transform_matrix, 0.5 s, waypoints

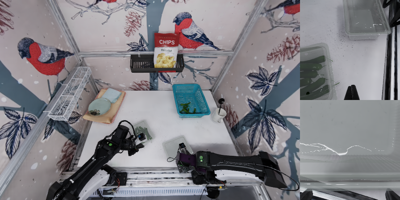R 76 -166 39, 24 7 -97, 31 -95 0, 89. L 157 107 126, 14 -75 -65, -97 -23 6, 0. Camera -107 60 898, 64 -1 -77, -2 -100 0
right matrix: 0.921 0.306 0.241 0.076 0.297 -0.952 0.074 -0.166 0.252 0.004 -0.968 0.039; gripper: 0.089
left matrix: 0.199 -0.970 0.139 0.157 -0.623 -0.235 -0.746 0.107 0.756 0.062 -0.651 0.126; gripper: 0.000

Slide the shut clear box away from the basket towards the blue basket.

right matrix: 0.920 0.307 0.245 0.124 0.297 -0.952 0.077 -0.144 0.257 0.002 -0.966 0.035; gripper: 0.090
left matrix: 0.278 -0.923 0.267 0.201 -0.710 -0.385 -0.590 0.142 0.647 -0.026 -0.762 0.126; gripper: 0.028
